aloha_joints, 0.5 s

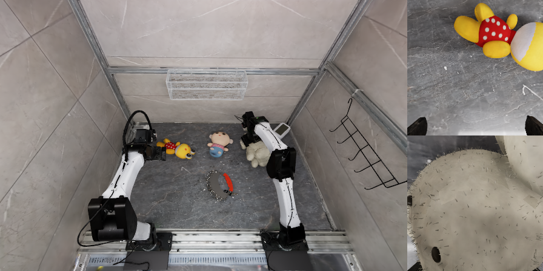R joints 12 145 135 -71 18 -9, 524 -245 78, 22 -26 -94, 29 -90 32, 72. L joints 2 84 68 -45 1 2, 365 314 178, 49 0 -87, 0 -100 0, 92. Camera -96 75 905, 63 -1 -78, 0 -100 1
[0.036, 1.464, 1.189, -0.785, 0.012, 0.027, 0.99, 0.206, 2.524, 2.363, -1.242, 0.317, -0.160, 0.77]

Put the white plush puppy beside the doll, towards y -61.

[0.036, 1.464, 1.189, -0.786, 0.012, 0.027, 1.00, 0.208, 2.497, 2.275, -1.166, 0.342, -0.140, 0.66]
